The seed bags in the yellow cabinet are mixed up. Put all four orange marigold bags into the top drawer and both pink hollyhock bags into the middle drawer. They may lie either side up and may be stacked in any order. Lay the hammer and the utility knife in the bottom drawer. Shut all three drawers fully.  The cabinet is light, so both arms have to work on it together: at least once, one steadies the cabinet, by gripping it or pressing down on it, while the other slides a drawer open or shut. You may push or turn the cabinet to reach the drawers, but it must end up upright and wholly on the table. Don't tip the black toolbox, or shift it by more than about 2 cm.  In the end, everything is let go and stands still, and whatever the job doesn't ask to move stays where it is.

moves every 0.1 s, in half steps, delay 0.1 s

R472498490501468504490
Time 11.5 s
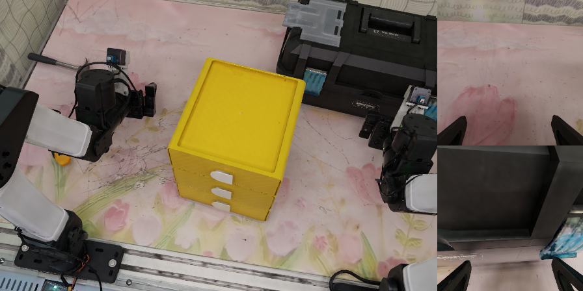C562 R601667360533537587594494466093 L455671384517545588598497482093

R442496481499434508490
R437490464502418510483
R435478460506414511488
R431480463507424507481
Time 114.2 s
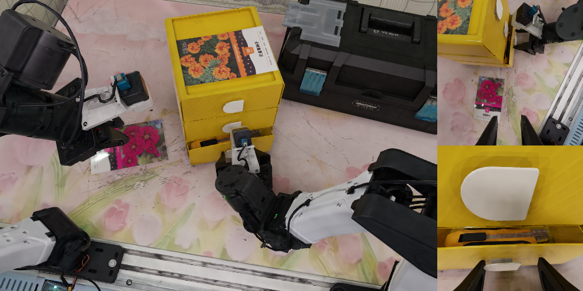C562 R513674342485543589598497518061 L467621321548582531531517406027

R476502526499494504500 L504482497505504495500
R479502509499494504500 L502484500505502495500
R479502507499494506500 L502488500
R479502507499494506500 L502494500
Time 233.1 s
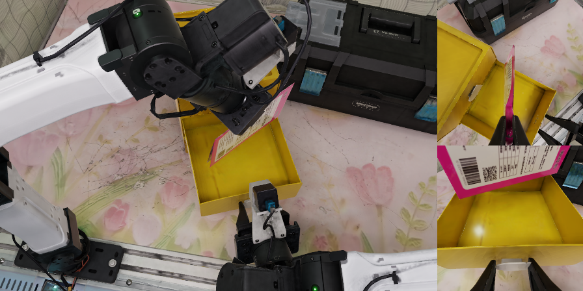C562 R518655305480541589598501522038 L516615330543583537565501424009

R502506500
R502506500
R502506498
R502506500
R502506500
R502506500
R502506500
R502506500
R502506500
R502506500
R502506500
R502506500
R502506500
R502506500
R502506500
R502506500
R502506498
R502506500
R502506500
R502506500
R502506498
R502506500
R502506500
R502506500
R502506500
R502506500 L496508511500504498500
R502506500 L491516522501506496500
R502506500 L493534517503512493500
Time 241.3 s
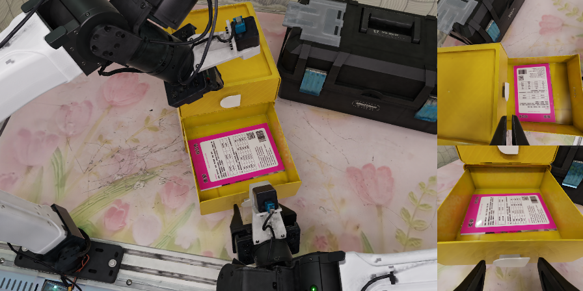C562 R519656305480542589598499522061 L503616343554579529523519404006

L501518621495510505495
L506522598496510501500
L509526580498508498500
L508536539497508496500
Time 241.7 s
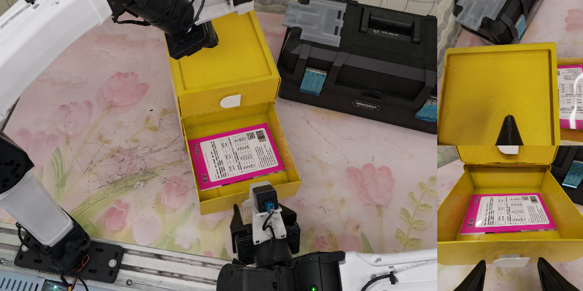C562 R519656305481542589598499522061 L501617363551581529524519405000

L513536518499506496506
L513536504499506496500
L510538496497506496500
L507530495497506496500
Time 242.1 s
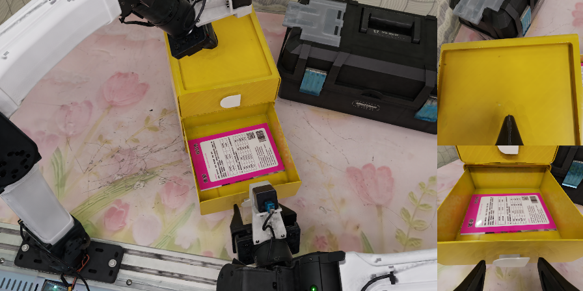C562 R519656305481542589598499522061 L501624368550582527522518404000

L505524493497504496500
L501524492496504499500
L498528490494502501500
L496540488490502504500
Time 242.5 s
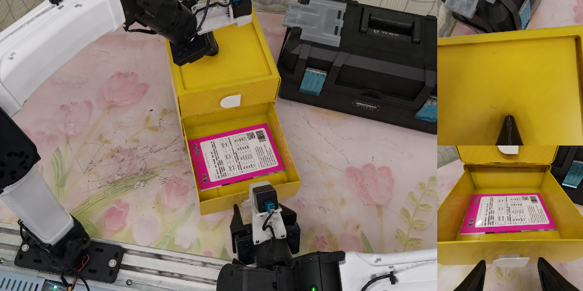C562 R519656305481542589598499522061 L501628368550582527522518404000

L492552487485502508500
R488496514498496502500 L492552487485502508500
R476492526498492502500 L492552485483502509500
R468490550499492504500 L492552485483502509500
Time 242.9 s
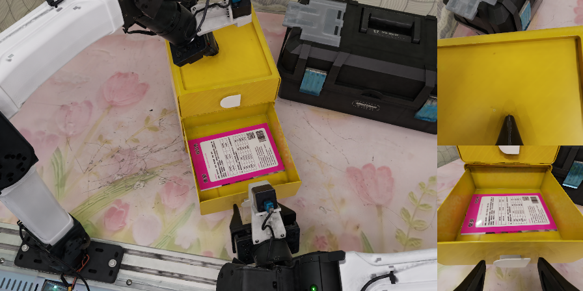C562 R518656305480542589597499522061 L502628368551582528522519404000

R464492563501490504500 L492552485484502511500
R462494579501490504500 L492552485484502511500
R460500590502490502500 L492552485484502511500
R461508595502490500500 L492550485485502510500
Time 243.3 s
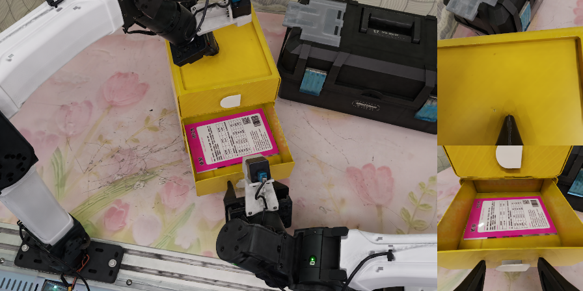C562 R516653315480542588598501522061 L502628368551581528522519404000

R457506598502490502500 L492550485485502510500
R453496599501490506500 L492550485484502511500
R452490601503490508500 L492550485484502511500
R458490590503492508500 L490550485484502513500
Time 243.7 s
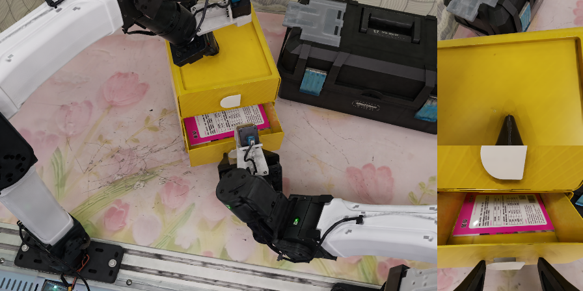C562 R514657333483545588598497521061 L502628368552581528522519404000

R462492577503492508500 L492550485484502511500
R468492566503494508500 L492550485484502511500
R471492561503496508500 L492550485484502511500
R476494542503496508500 L492550485484502513500
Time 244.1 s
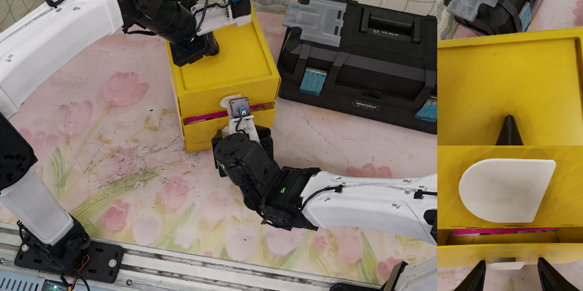C562 R511657344483545588598497521061 L502628368552581528522519404000

R480494526503496508500 L490550485484502513500
R484494511503496508500 L490550485484502511500
R483494509503498508500 L490550485484500511500
R483496509503498506500 L492550485484500511500
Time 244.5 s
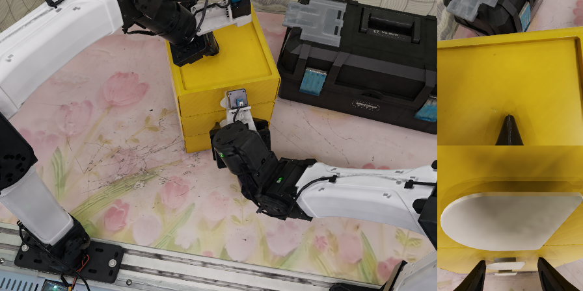C562 R510657348483545587598497521061 L502628368552581528522519404000

R483496509503498506500 L492550485484500513500
R485496508503498506500 L490550485484500513500
R485496508503498508500 L492550485484500513500
R485494508503498508500 L492550485484500513500
R485494508503498508500 L489550484484500513500
R487492508503498508500 L490550485484500513500
R487492508503498508500 L490550485484500513500
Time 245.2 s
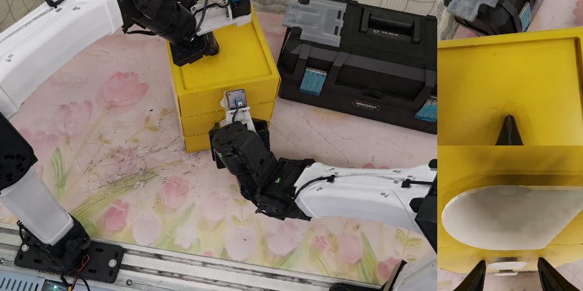C562 R510657349483545587598497521061 L502628368552581528522519404000

R497492484503500508500 L493532481485502508500
R506494461503502506500 L494512477488504504500
R516494435503504506500 L489484469483504507500
R529496414503504504500 L486456462479504509500
R533494414503504504500 L469428458485506507514
R534498420502504502500 L457412458492508499510
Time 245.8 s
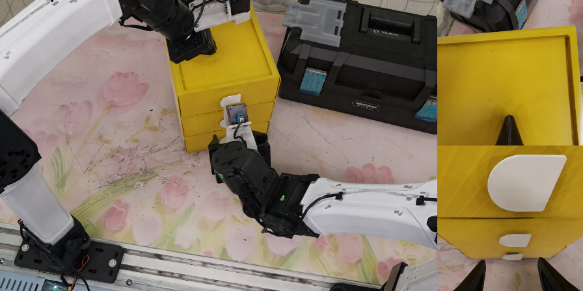C562 R509656339479544587597500523061 L500624367550583524521516403002

R530504449 L422434446492508499524
R528508471499506496500 L397444442495508497516
R527510492499508496500 L395450442499504494522
R525510494499506494500 L408454446501502494513
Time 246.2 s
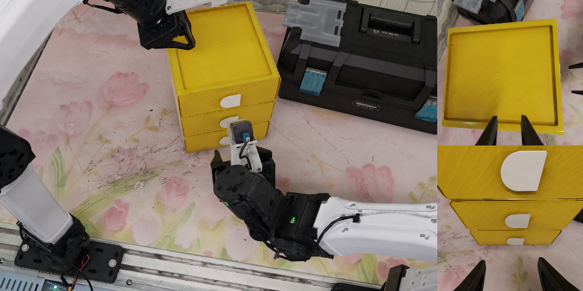C562 R510654332477542588597502525061 L491616364549584523521514403027

R523508494499506496500 L449472460499506494507
R523508494499506496500 L481492473495508497500
R519508495501504496500 L501502480495508497500
R514504496 L506502485495506497500
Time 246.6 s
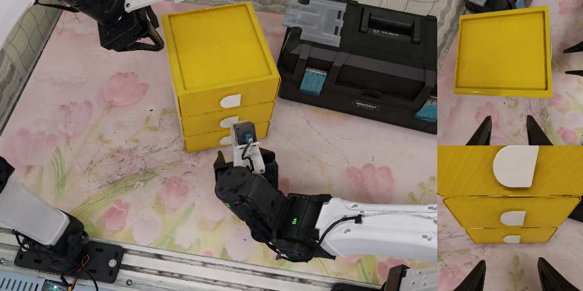C562 R512655331479543588597500523061 L479609359550583525522516404039

R506502497 L506500487495504497500
L506494489497504494500
L504494489497504496500
L503494493
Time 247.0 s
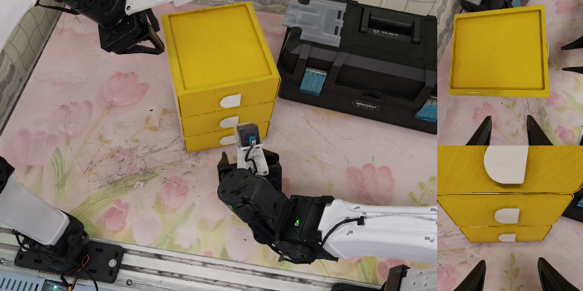C562 R513656331481543588598499521061 L479610358550583523521515403039

L501496496
L502494498
L500494500
L500496502
